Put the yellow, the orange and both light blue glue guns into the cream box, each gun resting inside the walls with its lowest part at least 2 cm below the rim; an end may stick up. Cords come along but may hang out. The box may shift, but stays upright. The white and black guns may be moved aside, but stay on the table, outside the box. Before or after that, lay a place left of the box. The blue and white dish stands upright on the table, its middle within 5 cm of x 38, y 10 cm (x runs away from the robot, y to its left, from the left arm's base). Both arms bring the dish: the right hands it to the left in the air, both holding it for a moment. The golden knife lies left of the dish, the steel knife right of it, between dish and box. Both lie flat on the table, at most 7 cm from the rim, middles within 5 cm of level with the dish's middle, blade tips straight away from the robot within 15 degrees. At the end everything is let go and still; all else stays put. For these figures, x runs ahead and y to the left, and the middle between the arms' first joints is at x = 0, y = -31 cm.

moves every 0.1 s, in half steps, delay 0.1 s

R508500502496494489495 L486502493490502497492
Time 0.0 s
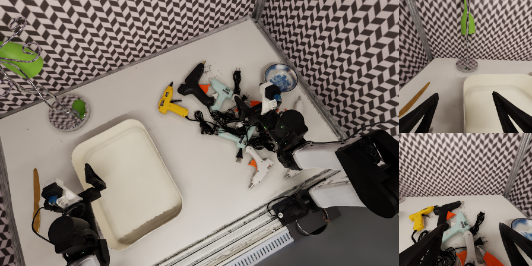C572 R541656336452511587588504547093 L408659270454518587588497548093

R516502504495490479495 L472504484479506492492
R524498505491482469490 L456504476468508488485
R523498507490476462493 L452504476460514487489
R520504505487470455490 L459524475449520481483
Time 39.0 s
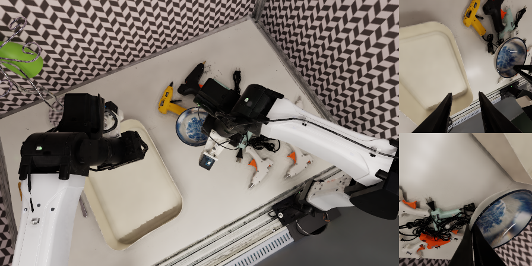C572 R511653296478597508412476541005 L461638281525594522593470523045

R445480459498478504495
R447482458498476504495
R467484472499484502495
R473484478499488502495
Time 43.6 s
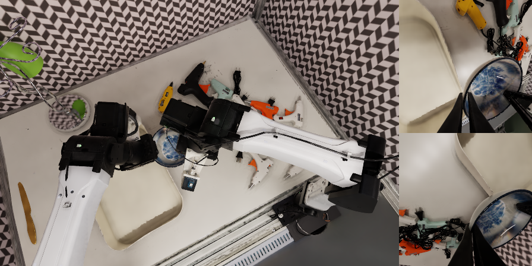C572 R495650284476597502405476521005 L470651283532593520590464525007

L496504504501504503494
L497502505
L497502505
L496502503
hold
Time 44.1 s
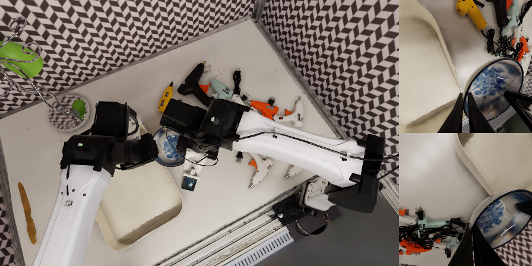C572 R495650284477597503405477521005 L470651283532593520590464526007

hold
hold
hold
R499498497499498502533
R499498497499498502533
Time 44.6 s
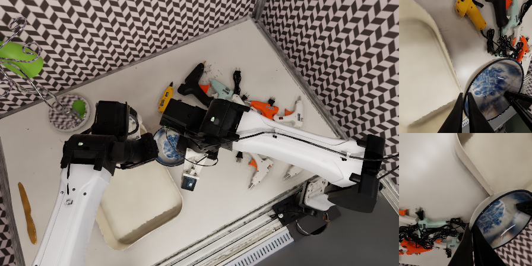C572 R495650284476597502405476521009 L470652284531593520590464524007

R502500501500500500524
R509504504 L504488500502492496494
R512506504503504495500 L505484503503490495494
R512506504503504495500 L504484502503490495494
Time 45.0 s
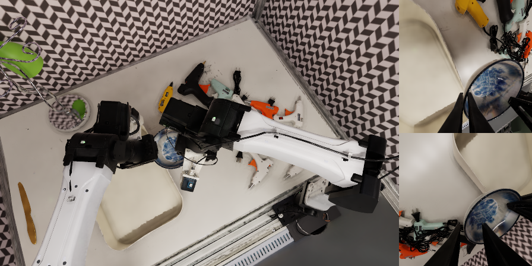C572 R494649283473596500405474519037 L469653283530594518592467521007

R518478504503504495500 L504486502503492495494
R526450506503504495500 L504486502503494495494
R524444505 L504486502504498496494
R522462513498516495500 L504486502
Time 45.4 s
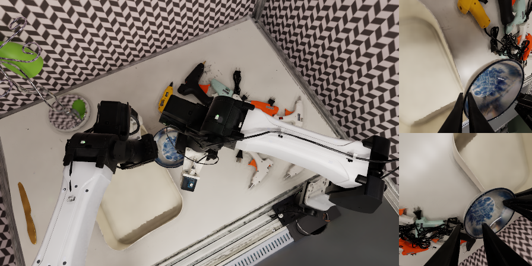C572 R494644284472596501406472519037 L469653283530594518591466524007

R523492525493530492500 L506488501
R516516535489540490500 L477494488503494499494
R507530539489544490500 L448502474500486500494
R500534531489538490500 L438506471499484502494
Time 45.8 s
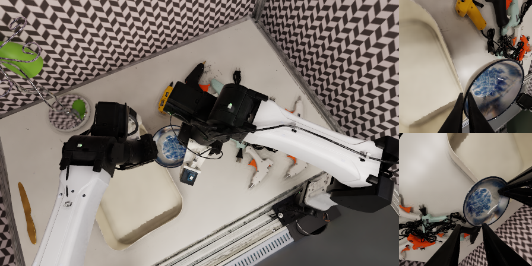C572 R496639287471596503409472530037 L469652282531593520590464525007

R494542530489536490500 L428504471501482503494
R491544531491536491500 L427504472501482503494
R489542535490538493500 L420508467501480503494
R489536530494530495500 L438506476501486503494
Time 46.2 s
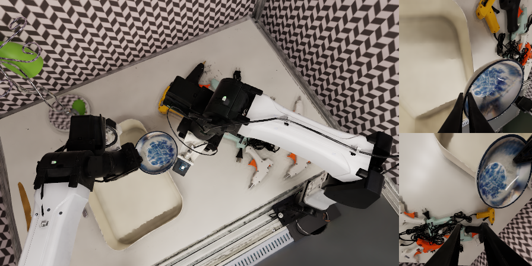C572 R496642291474596503415476546037 L457652277529593524587464535006

R488536532494532495500 L438508476501488503494
R487536534494532495500 L436508475501488503494
R486540538494536495500 L425510467501486503494
R488538532496530496500 L437508473500488504494
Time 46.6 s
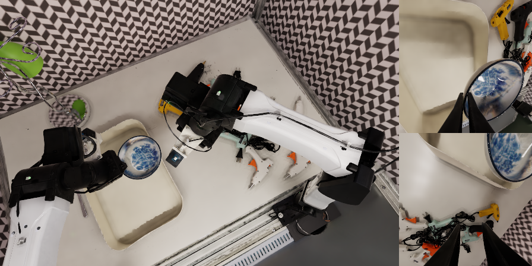C572 R495644294475597504422477558037 L447652272526593527582464545006

R488538532494530495500 L439506474500490504494
R487538534494532495500 L436508472501490503494
R487544538494536495500 L425512462498486504494
R489542530494530495500 L437510469498488504494
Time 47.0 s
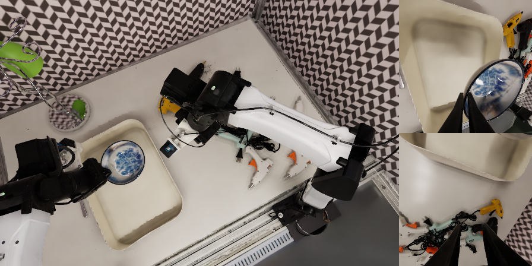C572 R494647298475597505430479568037 L436652267522593530577465552006

R489540530494530495505 L441508471498490504494
R488538532494532495505 L437510469498490504494
R487542538494534495500 L425512462498488504494
R490540533494528495500 L438512467498490504494
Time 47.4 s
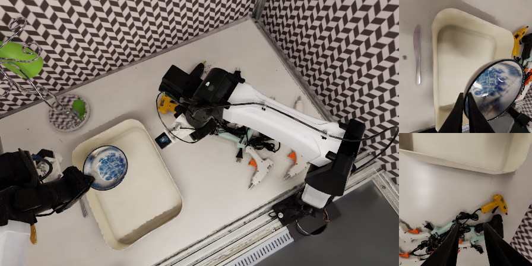C572 R493649301476597505440481578041 L425653263518593532572465560006

R490540533494530495500 L442512469499492502494
R490540533494532495500 L440510468499490502494
R488542537493536496500 L428510464497488501494
R491540531494530495500 L442510469497490501494
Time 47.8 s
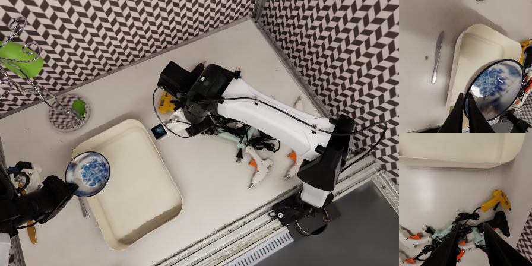C572 R492652305477597505450484585041 L414653257514593534566465567006

R491542531494530495500 L443512471497492501494
R489542535494532495500 L439514470496490500494
R490544538494536495500 L426514465496488498494
R493542532494530495500 L436516472496490498494
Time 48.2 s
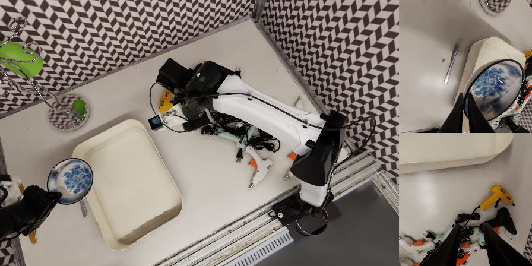C572 R491654309478597506462486591041 L404653252510593536560466573006

R494542530494530495500 L436516475496490498494
R491542531494532495500 L436516475496490498494
R490544538494534495500 L422516472496486498494
R493544532494528495500 L434516476496488498494
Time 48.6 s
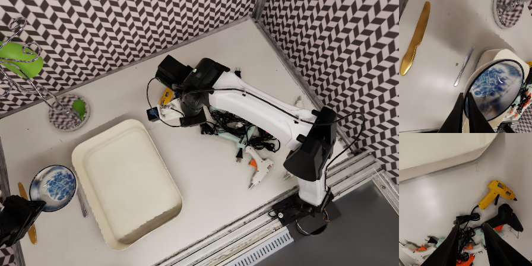C572 R490657312479598506474488596041 L394654247506593537552466578006

R496546531492530494500 L438530476496488498494
R496546531492532494500 L438542476496486498494
R492548534492536494500 L426552474498482499494
R498546526493530492500 L439546479498486499494
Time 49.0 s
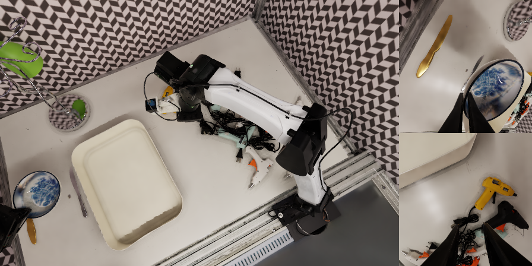C572 R488659317479598507487490599041 L384656242502593537544466583006

R500548527493530492505 L457566487496486498494
R499548529491532491505 L474584494496486498494
R498550535490536493500 L478608491496482496494
R503548526491530491500 L481588493496486496494
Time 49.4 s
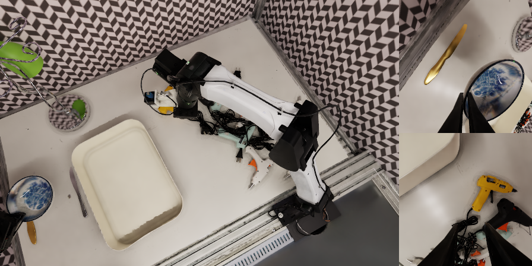C572 R487661321479598507501493600046 L379663240498592538538466586006

R504554527489536490500 L475576496496486500494
R501556534487542491500 L472568497496486503494
R496558540488546492500 L476566495495490502494
R501562538487546491500 L484568492494492499494
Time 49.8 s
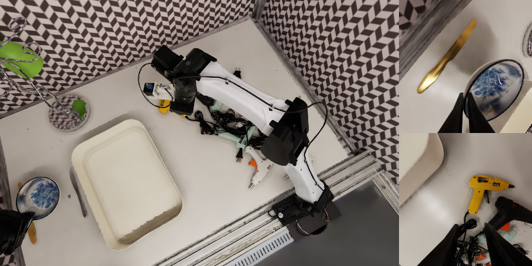C572 R485664325480598508516496599046 L378672240496592539532465588006

R509554522487532489500 L487552491494496499494
R511544510490520488500 L488538492494496499494
R511536501494512490500 L488528492494498499530
R509534500496508491500 L492528489492498498530
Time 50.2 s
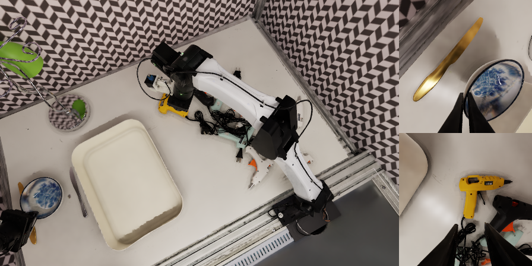C572 R485667329482598507530499595046 L377676240495592539531464588010

R509536500496506491500 L495530488491498496522
R509536500496506491500 L498530486491498496500
R509536500496504491500 L498528486491498496500
R507532499496502491500 L499520488493498496500
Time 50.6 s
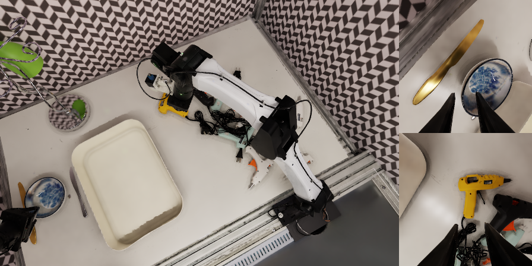C572 R485668329483598507532499595046 L376678240495592539531465588035

R507522499496500494500 L502492483494500499500
R505508498 L504466478
R502496501 L506446474
R500492500 L505432476
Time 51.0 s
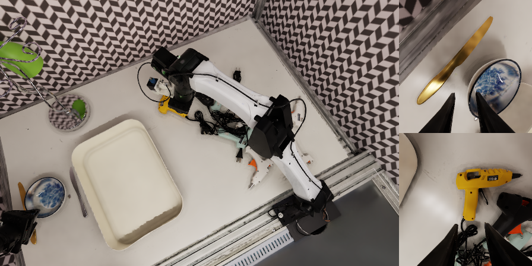C572 R486672329486599505533500594046 L375679238496593536529467590035

R500492500 L507426481
R499492502 L509436487
R499492502 L511448487
R499492502 L513456488
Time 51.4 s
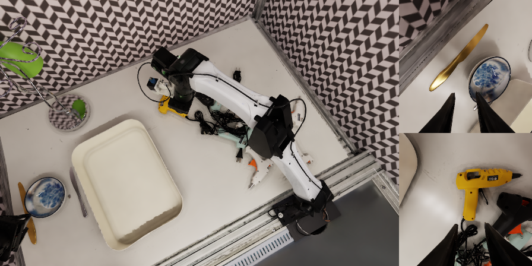C572 R486672329487599505533500594046 L375672235495593536528467590035

R496492503 L512458490
R496492503 L509456491
R496492503 L507454495
R497494501 L505454494
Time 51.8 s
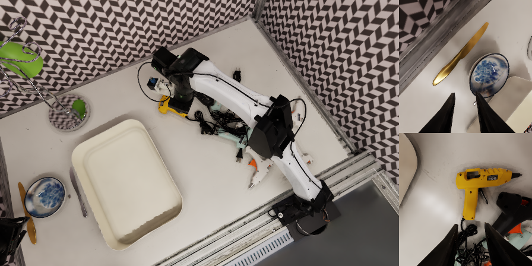C572 R486672329487599505533500594046 L376669233496594535528468590035

L506458496
L507464499
L506470501
L506472501
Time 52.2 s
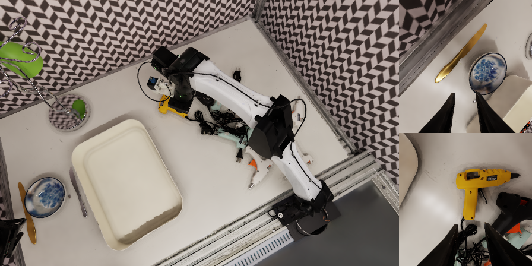C572 R486672329486599505533500594046 L376667232496594535528468590035

L504472502503504504500
L504472502504504504500
L504474502504502504500
L504484502
